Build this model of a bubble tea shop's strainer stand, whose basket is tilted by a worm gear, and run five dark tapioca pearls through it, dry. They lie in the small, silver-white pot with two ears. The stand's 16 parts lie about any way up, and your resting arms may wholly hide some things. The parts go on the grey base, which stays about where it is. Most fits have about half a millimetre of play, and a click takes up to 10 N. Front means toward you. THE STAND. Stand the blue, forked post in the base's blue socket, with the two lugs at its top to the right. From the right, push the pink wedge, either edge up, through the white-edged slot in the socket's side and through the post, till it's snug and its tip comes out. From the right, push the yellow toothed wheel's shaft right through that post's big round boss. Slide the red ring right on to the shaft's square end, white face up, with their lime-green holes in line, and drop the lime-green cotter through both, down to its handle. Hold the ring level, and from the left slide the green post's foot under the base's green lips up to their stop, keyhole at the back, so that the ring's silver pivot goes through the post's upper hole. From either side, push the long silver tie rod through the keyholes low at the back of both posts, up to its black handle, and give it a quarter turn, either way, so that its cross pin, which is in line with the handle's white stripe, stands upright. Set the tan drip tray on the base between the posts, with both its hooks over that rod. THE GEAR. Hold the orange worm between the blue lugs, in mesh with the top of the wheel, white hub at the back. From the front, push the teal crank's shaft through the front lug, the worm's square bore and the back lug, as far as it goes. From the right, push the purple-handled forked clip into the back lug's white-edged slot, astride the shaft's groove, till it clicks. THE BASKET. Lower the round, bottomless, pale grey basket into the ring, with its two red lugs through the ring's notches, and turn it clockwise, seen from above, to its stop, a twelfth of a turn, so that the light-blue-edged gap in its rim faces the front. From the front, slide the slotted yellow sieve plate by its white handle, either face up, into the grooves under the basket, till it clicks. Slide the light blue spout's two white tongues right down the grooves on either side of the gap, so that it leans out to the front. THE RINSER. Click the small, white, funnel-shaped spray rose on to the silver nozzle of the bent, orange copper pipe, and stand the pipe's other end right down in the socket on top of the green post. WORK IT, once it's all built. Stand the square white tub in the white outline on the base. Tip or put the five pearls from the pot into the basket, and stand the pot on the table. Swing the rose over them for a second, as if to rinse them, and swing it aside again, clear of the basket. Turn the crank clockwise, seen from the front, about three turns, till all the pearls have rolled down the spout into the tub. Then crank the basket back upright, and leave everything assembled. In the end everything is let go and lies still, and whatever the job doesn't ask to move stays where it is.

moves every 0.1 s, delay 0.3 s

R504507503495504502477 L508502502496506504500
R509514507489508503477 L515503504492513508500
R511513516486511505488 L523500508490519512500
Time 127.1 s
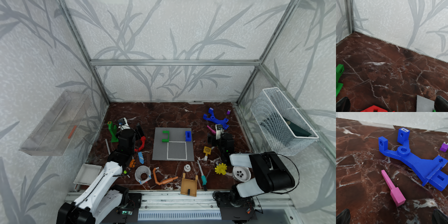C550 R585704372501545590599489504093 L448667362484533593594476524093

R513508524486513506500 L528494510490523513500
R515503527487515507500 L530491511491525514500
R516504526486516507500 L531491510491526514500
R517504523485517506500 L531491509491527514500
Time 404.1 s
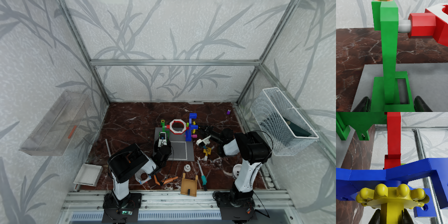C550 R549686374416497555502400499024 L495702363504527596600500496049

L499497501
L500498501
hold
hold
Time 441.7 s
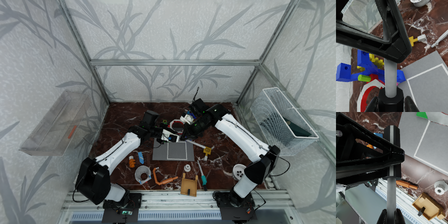C550 R521659336442581489577559524009 L515667347584552516477561424041

R502504503 L486492491498503500500
R502504503 L483488489499503500500
R502504502 L486487492
R502504502 L484482496502501499500
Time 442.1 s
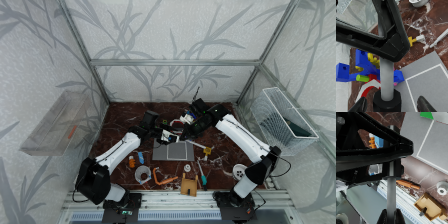C550 R520658335441580489576560524009 L514668346584552515476559423056

R501504502 L479478501503499499500
R501504502 L483479502504499499500
R501504501 L491481500504500498500
R501503501 L498487497503502498500
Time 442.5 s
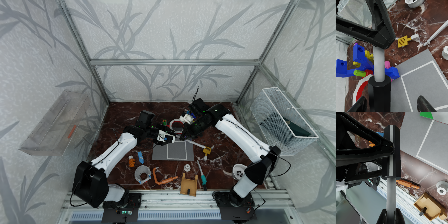C550 R520658335441580489576560524009 L509667345583553514476558422056

R500503501 L499490498502502499500
R500503500 L499491499
R500503500 L499491499
L499491500
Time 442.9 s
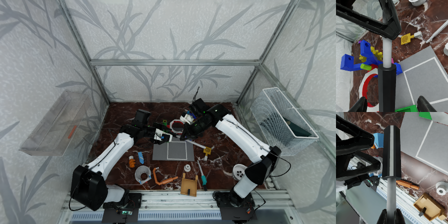C550 R521659335441580489577559524009 L506664345583553516478559422056

L499494500
L500496500
L500498500
hold
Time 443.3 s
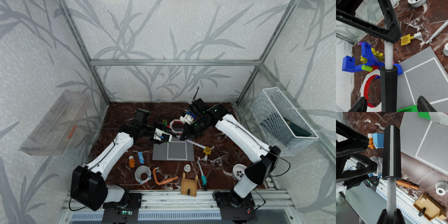C550 R521659335442581489577559524009 L505662345584552516477560423056

hold
hold
R507493497498499499491 L492494495498501499506
R514485496497498499491 L484490490496502499506
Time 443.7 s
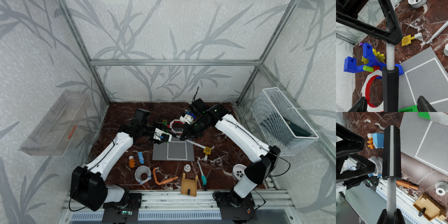C550 R521659336442581489577559524009 L505662345584552516477560424056

R512476505502498503491 L484483497495498496500
R506468515508498508491 L490480504494496494500
R498470521512498512491 L498481511489492491500
R493474525515497514491 L503480517484489488500
R488477532519497516491 L506480521480488486500
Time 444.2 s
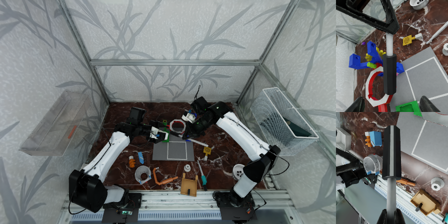C550 R524657337443581489578558524009 L501657345585550517480560423061

R485476538523496518491 L508479525478488485500
R486477538524496518491 L508479526478488484500
R489477536524497518491 L507479523478489484500
R491474534525497518491 L506476518478490483500
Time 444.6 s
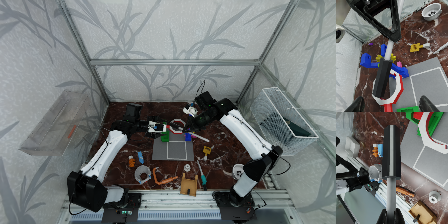C550 R524652345436576498572562532009 L501649349588543520494553415061

R492468533527496518491 L505472516479491483500
R496465528526497516491 L504469513478492482500
R499466523524498514491 L503468510478493482500
R499470513518498511491 L501467507477494482500
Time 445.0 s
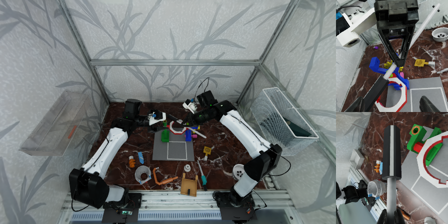C550 R522654356427568508565563543009 L502642354592533522510535407061

R498472506514498508491 L500464503478495482500
R497473502511498507491 L499461499478497482500
R497475499509498506491 L498457494479498482500
R498476498508498506491 L497456491479499482500
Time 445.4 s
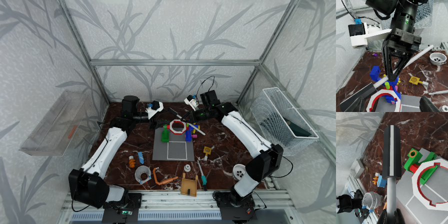C550 R522652363422561517560561552009 L502634356595522522520512403061

R498476498507498506491 L496456488479500483500
R499479498506499505491 L496457486478501483500
R499486499504499503491 L495459485477502484500
R500493500 L495462484477504485500
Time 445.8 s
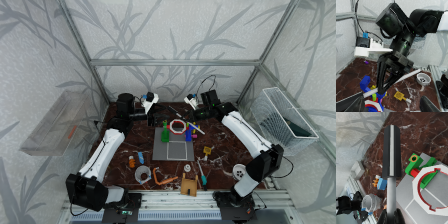C550 R521650363421558519558560555009 L502623354597511521522487403061

L494465483477504486500
L495471485477505488500
L495476487476506490500
L496484492475506491500
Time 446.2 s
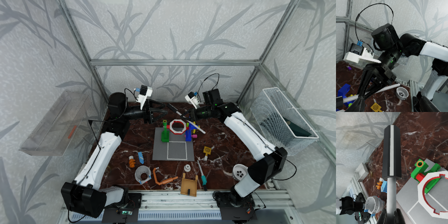C550 R521645362419554521555560558009 L500610348599500516515464408061

L496489497475506492500
L497495502476506494500
L498499505476506495500
L500506513477505496500
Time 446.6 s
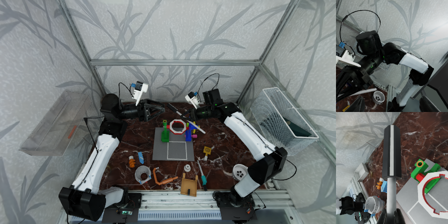C550 R521645362419554521555560558009 L498602342599493509504445417061

R500502501 L501513519476505497500
R500503501 L502523529476504498500
R500503501 L502530535476504498500
R500504501 L503535538478503498500
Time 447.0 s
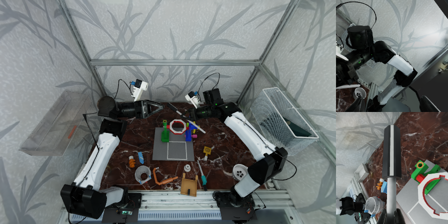C550 R521644363418554521555560559009 L497600341600491503496429430061

R500504501 L503538538480502499500
R499504501 L503538535483501499500
R499503501 L502538532485500499500
L502541532485500499500
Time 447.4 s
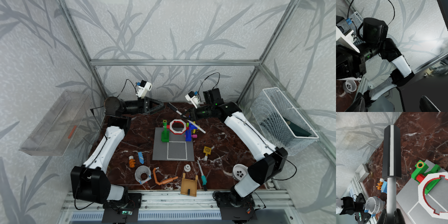C550 R521644363418554521555560559009 L498607349600492499493417445061

L502544532484500499500
L501533524488499499500
L501534522488499499500
L501535522488498498500
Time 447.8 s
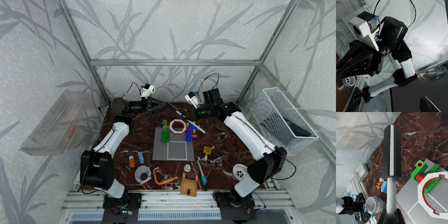C550 R521645363419554521555560558009 L499617357600493497492409459061

L502541526487498498500
L502540525486498499500
L503534523488497499500
L503525519491497498500
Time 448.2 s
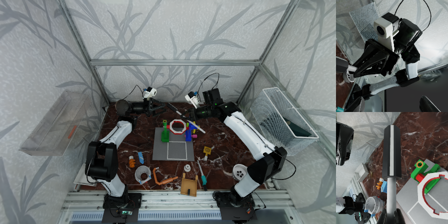C550 R521645363419554521555560558009 L499628364600494496493405470061

L503523519491496498500
L504523520491496498500
L504520519492496498500
L504517517493496497500
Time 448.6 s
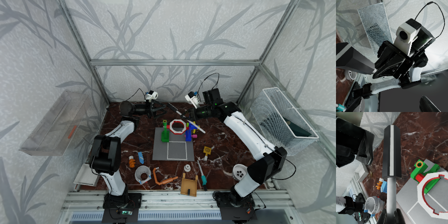C550 R521645363419555521555560558009 L500636368600494496494402479061

L504514516494496497500
L506509515496496497500
L509504514498496497500
L511502515499496497500
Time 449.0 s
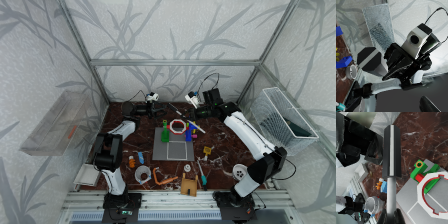C550 R521645363419555521555560558009 L500640371600495496494401484061

L509504516498496497500
L508507515498496497500
L506509514497495497500
L505509513497495497500
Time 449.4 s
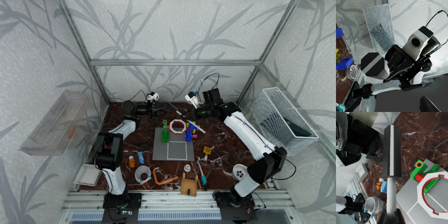C550 R521645363419555521555560558009 L501640372600495496494401485061

L505507512497495497500
L505507512498495497500
L505507510498496498500
L503505508498497499500
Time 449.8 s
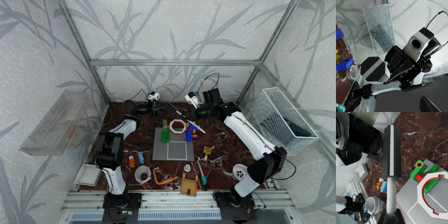C550 R521645363419555521555560558009 L501640373600495496494401485061

L501502504
hold
hold
hold
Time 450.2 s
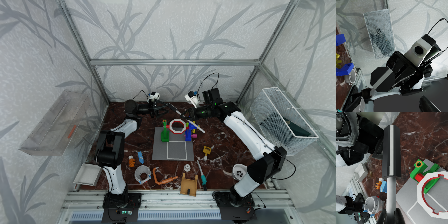C550 R521645363419555521555560558009 L503642375600493500493401487061

hold
hold
hold
hold
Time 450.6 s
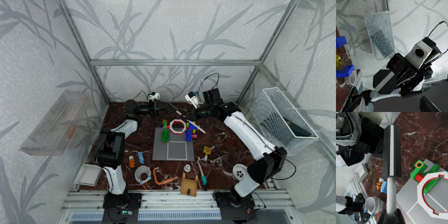C550 R521645363419555521555560558009 L503642376600493501493401487061

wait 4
L503502501499499498500
L506504504497497497500
L512504504497497497500
L516504505497497498500
L512504506497497499500
L510504507497497500500
L509502507498497500500
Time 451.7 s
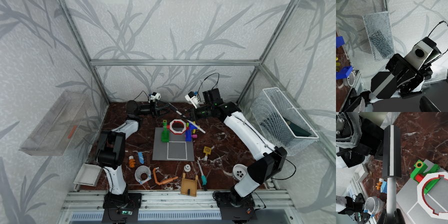C550 R521645363419555521555560558009 L505642376600491501491401487061

L510500506
L508497505
L507495503502499499500
L507493503503499499500
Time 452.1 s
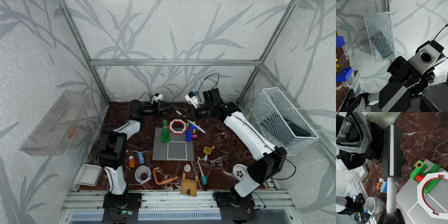C550 R521645363419555521555560558009 L508644376600492502492401491061

L508493502503500499500
L509493501
L506494502
L503496504
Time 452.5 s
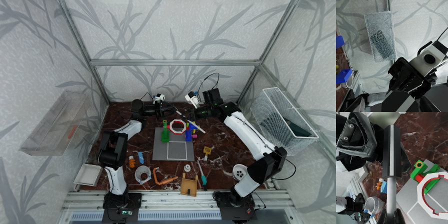C550 R521645363419555521555560558009 L511644376600492501492401491061

L501495504
L501495504
L501495504
L501495504
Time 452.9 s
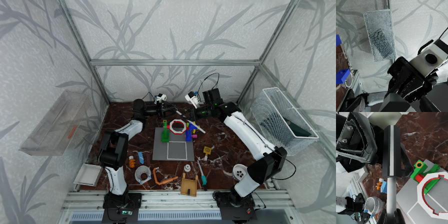C550 R521645363419555521555560558009 L512644375600492500492401491061

L501495504
L501498503
L501500502
L500502501
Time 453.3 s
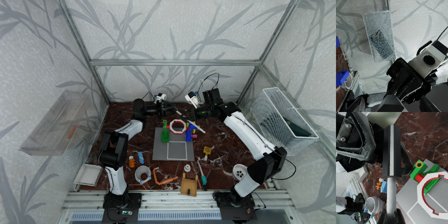C550 R521645363419555521555560558009 L512643375600491501492401489061

L500503501
L500502500
hold
hold
hold
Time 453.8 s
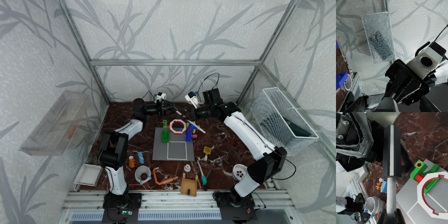C550 R521645363419555521555560558009 L513642376600491502491401489061

L500501500500500500460
L500501500500500500460
L500501500500500500460
L500499499500500499478
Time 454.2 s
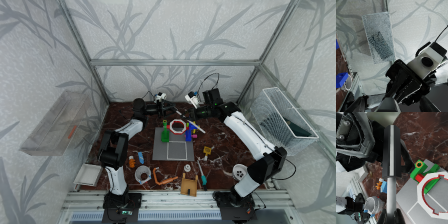C550 R521645363419555521555560558009 L513642376600491502491401489061

L500499499500500499479
L500499499500500500479
hold
hold
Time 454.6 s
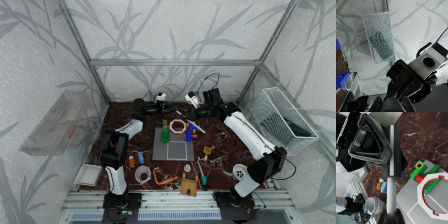C550 R521645363419554521555560559009 L513643376600491502491401489022

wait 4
R501501500500500500535
R500501501500500500535
R501501498499499500524
R501501494498498500500
R508496491498498500500
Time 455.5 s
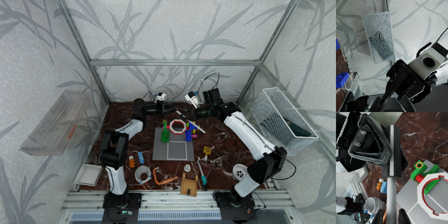C550 R521645363419554521555560559019 L513643376600491502491401489022

R513492490498497500500
R516488489
R513485490501497501500
R515477492504498502500 L499498499
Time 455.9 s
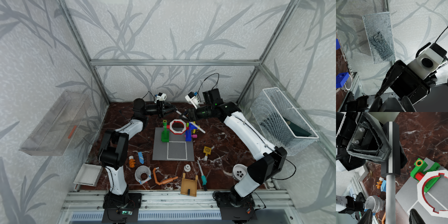C550 R522646362419556520556560557043 L513643376600491502491401490022

R519469494506500503500 L499498499
R516470495507500503500 L499498499
R510473493507499503500 L499498499
R503478491506497503500 L499497499
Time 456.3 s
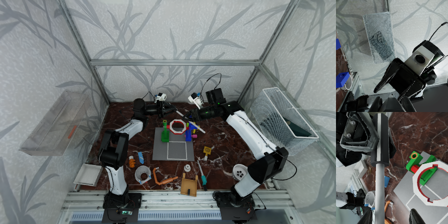C550 R527647362420558518557562554043 L513643376600491502492401490022

R500482492505496502500 L500497499
R500483493504497502500 L500498499
R499483493505497502500
R500487494504498502500
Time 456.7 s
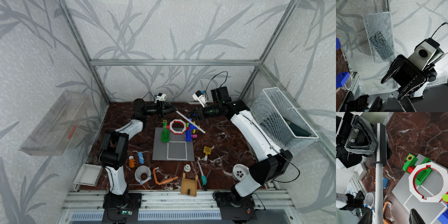C550 R531644363421557521558561554043 L513643376600491502492401490022

R500491495502498502500
R500494497
R500498499
R500500500
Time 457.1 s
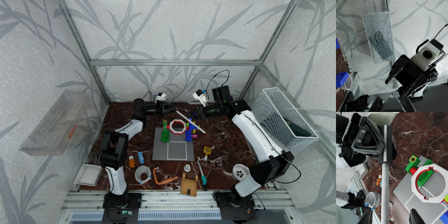C550 R531640361419555521556560557043 L513642376600491502491401489022

hold
hold
L490500498500502500490
L480500495
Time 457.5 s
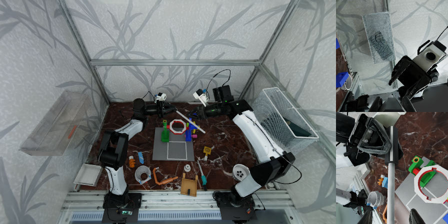C550 R530639361418554521555560558043 L513643376600491502492401489022

L475506499498502500490
L470510507495499501490
L470514517493495502490
L472521525491492502490
L477523526490492502490
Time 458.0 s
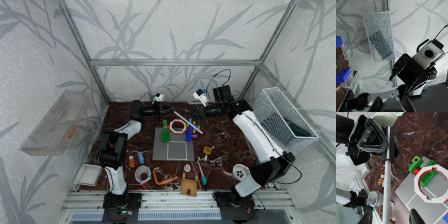C550 R530639361418554521555560558043 L508643376600491502491401490022

L477529528489491503490
L476535532487489503490
L473540536485488504490
L479536530487490503490
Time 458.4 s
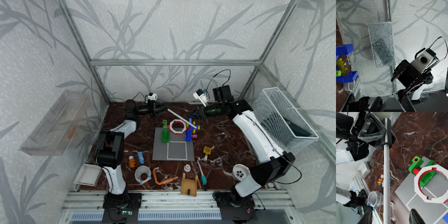C550 R530639361418554521555560558043 L500644380599492509492401493022

L478539528487491503490
L477539527487491503490
L472542528486490504490
L468545528485489505490
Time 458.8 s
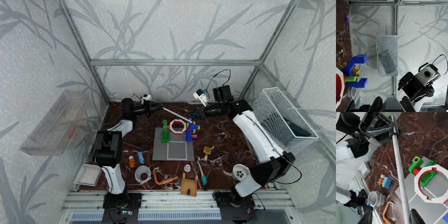C550 R530639361418554521554560558043 L492651388597496522496400502022

L467545526486489505490
L467543524486490505490
L467543521486491505490
L466544518486491505490
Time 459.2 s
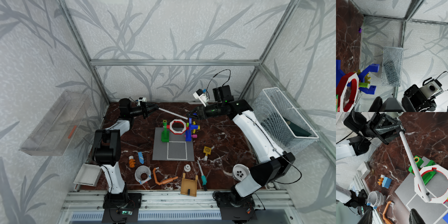C550 R530639361418554521554560558043 L484661394594503533498401513022

L467544514486492504490
L466545511486492504490
L466545508485493504490
L467544506485493504490
